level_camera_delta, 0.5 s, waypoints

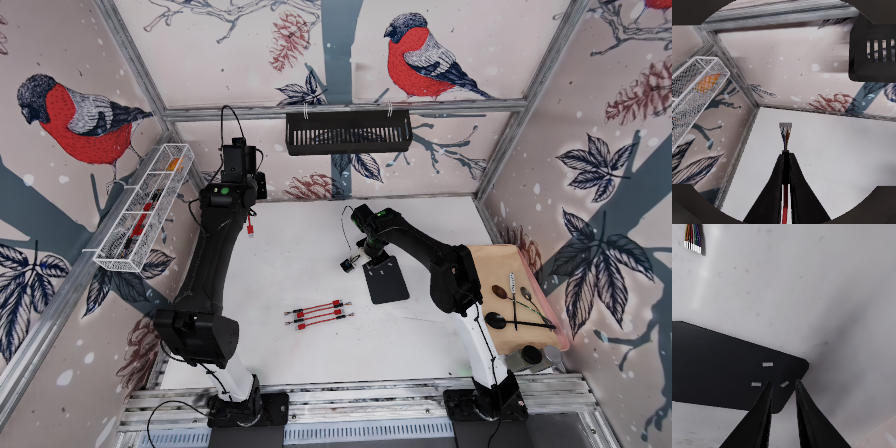R 101 838 517, -8 99 8, -54 -11 83, 25. L -249 522 575, -26 56 79, 96 13 23, 7. Camera 891, -1 77 64, 100 1 0

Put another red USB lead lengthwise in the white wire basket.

R508525490493503493501 L417462528492483548493
